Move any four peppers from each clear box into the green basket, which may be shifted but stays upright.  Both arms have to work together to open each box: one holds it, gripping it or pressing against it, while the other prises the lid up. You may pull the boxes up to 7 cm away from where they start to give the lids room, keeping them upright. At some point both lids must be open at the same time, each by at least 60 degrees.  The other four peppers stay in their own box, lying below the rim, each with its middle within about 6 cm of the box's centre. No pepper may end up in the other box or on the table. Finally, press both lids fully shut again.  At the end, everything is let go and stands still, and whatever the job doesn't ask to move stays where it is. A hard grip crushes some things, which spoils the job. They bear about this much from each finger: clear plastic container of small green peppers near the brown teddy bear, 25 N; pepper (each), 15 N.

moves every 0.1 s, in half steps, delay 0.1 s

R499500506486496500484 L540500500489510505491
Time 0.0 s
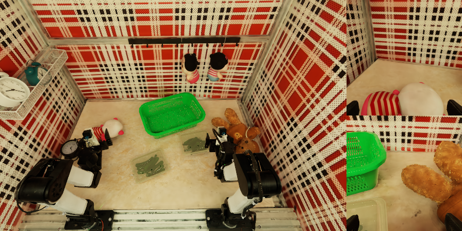C550 R555694378502524597600498498096 L397680375477500597597497523096

R500502512470492498484 L581498499479520509491
R501496518460490496476 L613496498472530514485
R499500520454488496484 L617498502467530520490
R497528510442486496476 L613518504459528523485
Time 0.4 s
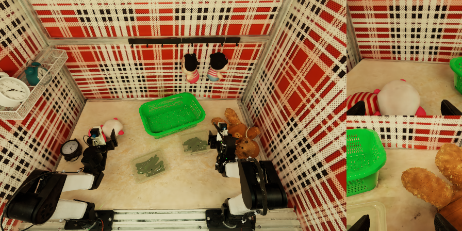C550 R555689382500533594600497501065 L413676375493505600600501507078

R496544501436486495483 L611530499452526526490
R498542498436486495475 L609530497452526526485
R496532497438484495483 L610524493456526526490
R498534498438484495476 L608520493456526526485
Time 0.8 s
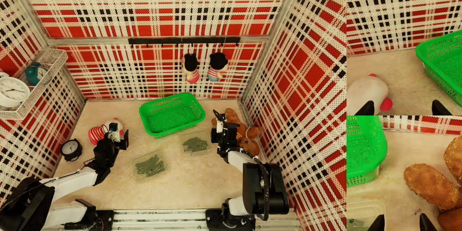C550 R555690386496556582600497508033 L434677375510524597599511488059

R497538494438484497484 L608520491458528526490
R498536488442486498484 L608524493456528526485
R496532483448488497491 L609526489456528526490
R497526481458490498488 L611524487458530524485
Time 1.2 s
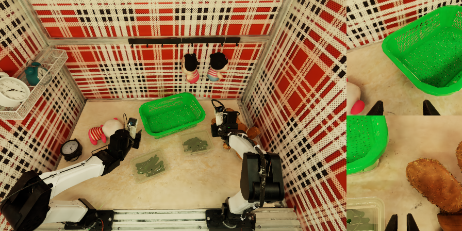C550 R555692388492575566599498514008 L453677375520542588593518470040

R498520484464490499493 L613520485459532523490
R498516484474492500500 L613520483459532521485
R500510488484494500500 L613518483457532520490
R500508488490496501500 L614516479457532520485
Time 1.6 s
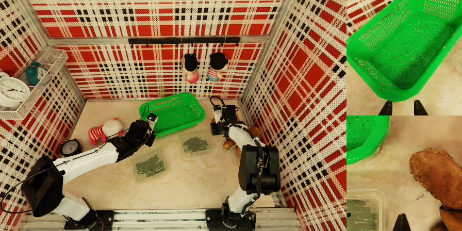C550 R555694387491583555599499517000 L474677375530559575585520450021

R501504494494498501500 L610516477457532520490
R500500498 L596518475461530521484
L582520473463528519489
L562522472467524518500
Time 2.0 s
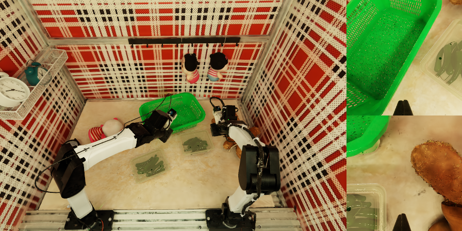C550 R555695386491584553598500517000 L492676375535572559575516436000

L550520475471522516500
L525518477480514513500
L509514479486510510500
L499512482491506507500
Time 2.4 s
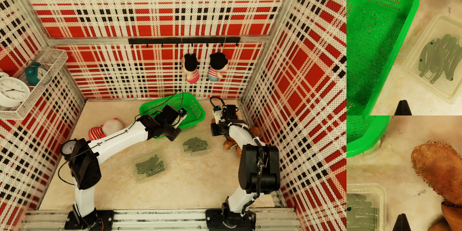C550 R555695386490585552598500518000 L498678373535580550570513429000

L501506490495504505500
L505502495497504504500
L505500495
L506500497
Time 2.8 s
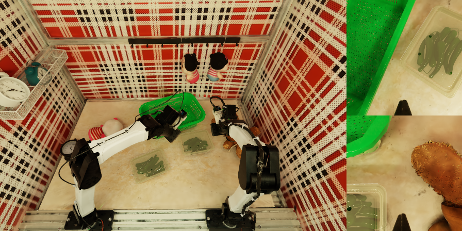C550 R555695386490585552598500518000 L498679372534581548569513429000

L504502499
hold
hold
hold
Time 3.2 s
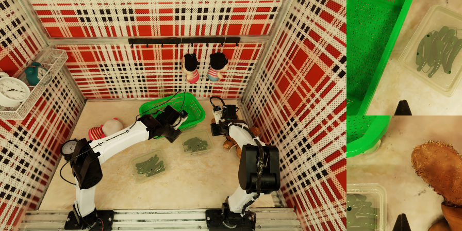C550 R555695386490585552598500518000 L498679372534582547568513428000

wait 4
R502508500 L502520498486506500500
R502514500 L504540499472512500500
R504520503 L507560495460518500500
R502526500 L499576494453518504500
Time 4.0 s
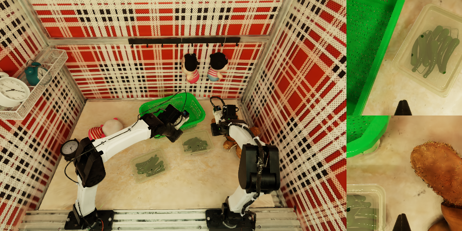C550 R555695387490584553598500518000 L501682372537585538564506424000

R502530498 L494580487449520505500
R501534494 L497574479447522505500
R501536494 L495582475455520502500
R501536494 L489594474463516503500
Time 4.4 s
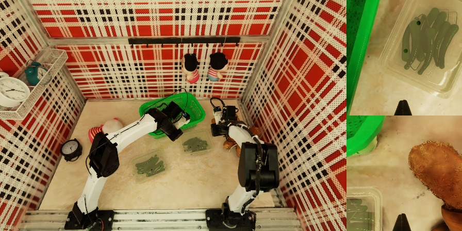C550 R556698387491584553598500517000 L502695373538591515558490419000

R497546494 L489590474473510502500
R495558493 L495582481484506502500
R485552492 L505560491490504501500
R475536490 L514538498
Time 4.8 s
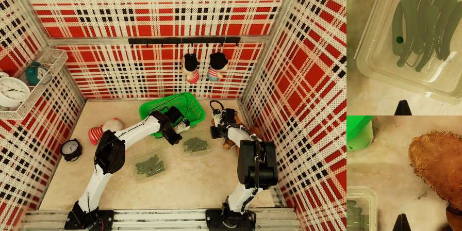C550 R556705386491585552599500517000 L501706370536593504555483418000

R461520489499494506500 L534510505501504490500
R448514483497490510500 L549488509505504480500
R446516478494490513500 L555474508507506477500
R449518475492490515500 L558470506508506475500
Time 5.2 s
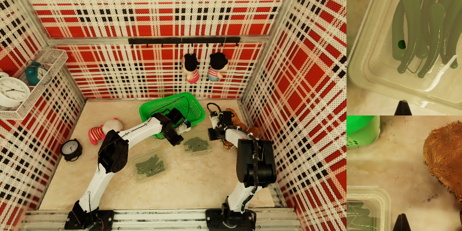C550 R552706386488585552598501520000 L504708371539592505553482417000

R453518475492484515500 L553474499507498479500
R451522475490476515500 L553474493507488477500
R447522476488462516500 L557472482507474477500
R441524478486452516500 L558464476509464477500
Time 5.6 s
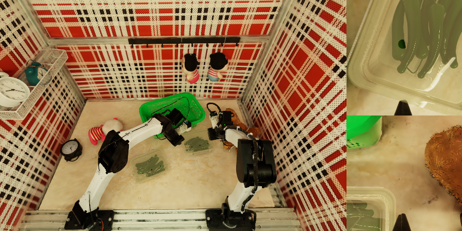C550 R552706387487584552597501524000 L505711370539592506558481421000

R435524477483444518500 L562444474513456476500
R434526469481442518500 L559434482516452474500
R431528462479440517500 L556432492516446474500
R432532454478442515500 L550432501516442474500
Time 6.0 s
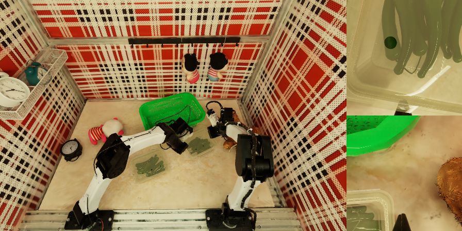C550 R550706392475584549590502543000 L510712360537592512571481432000

R430532450478442515500 L546436506516440474500
R431530444475442517500 L543438508515438476500
R432530440473442517500 L541440510515436478500
R432530436473444517500 L539440513517434478500
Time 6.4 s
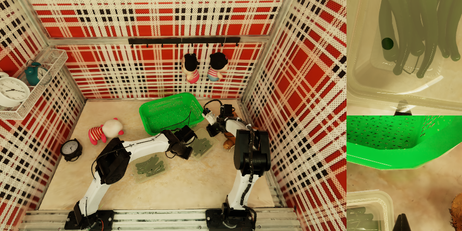C550 R546706394465584542578501563000 L515711354533592520585480450000

R435530430471444516500 L536442515517434480500
R437530429472446514500 L534444517515434482500
R437528427470446512500 L532448519514434484500
R438528425470446512500 L522466519512434488500
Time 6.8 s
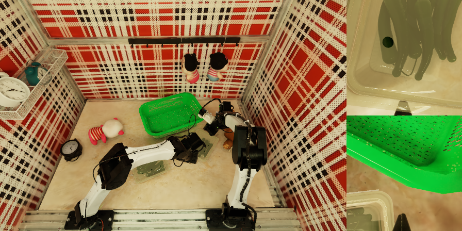C550 R542706395456584533562502579000 L522706349532590530593477471000

R438526421470450512500 L509488519509438495500
R441524419470456512500 L499504520508444499500
R459522444481470505500 L479518505501462510500
R476518468490480501500 L463528489494476517500
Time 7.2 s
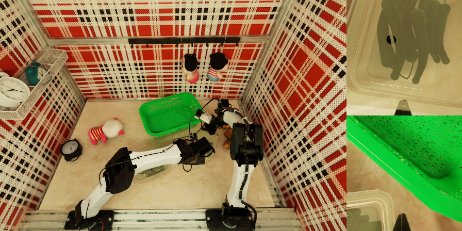C550 R538705394451583524546501589000 L526705346527589536596475491000

R489514490496488499500 L454524480493486519500
R498506512500492500500 L454518467494492517500
R500484514 L461494474496494514500
R499466506 L465472477499494510500
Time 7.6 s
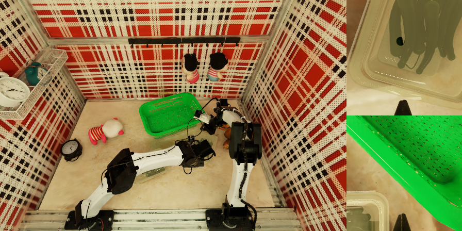C550 R538706397451584524542499591000 L522709342519593532598481495000

R495438491494498501500 L473426488501494506500
R495420481492498501500 L480388497504494503500
R493438475490498501500 L485394504504494499500
R494462471490498501500 L478430501504494503500
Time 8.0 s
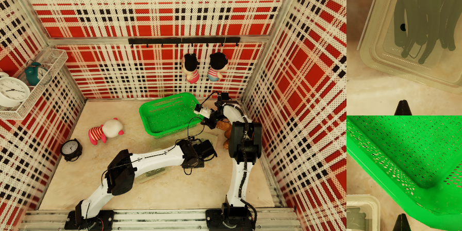C550 R538696400450583525542497591000 L524699342520592533598480495000

R494484467490498501500 L466472495501494508500
R494488471492498501500 L468486496501494508500
R495486477 L478482499503496505500
R495486481 L480480501504496503500
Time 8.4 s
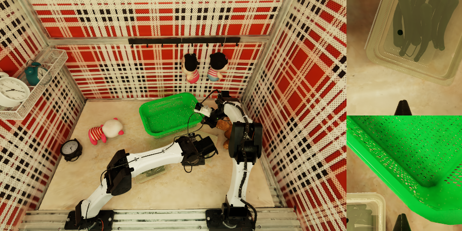C550 R538696398450584522541501591000 L521698341517593532598483496000

R496484485 L482480501
R495486489 L488482502
R497492494 L492488501
R499498496 L496498501
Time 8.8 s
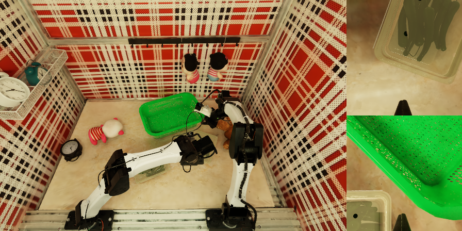C550 R538693396450584522541501591000 L520695341517593533599483497000

R498504498 L498506500
R498506498 L500506500
R498506498
R500506498
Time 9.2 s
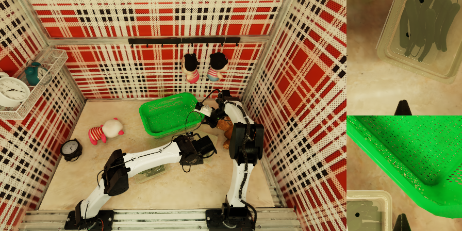C550 R538693396450584522541501591000 L519695341516593534599484497000

R500506500
R500504500
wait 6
R531494478516498502514 L496496518508514499500
R563484454529496506514 L487492535516528498500
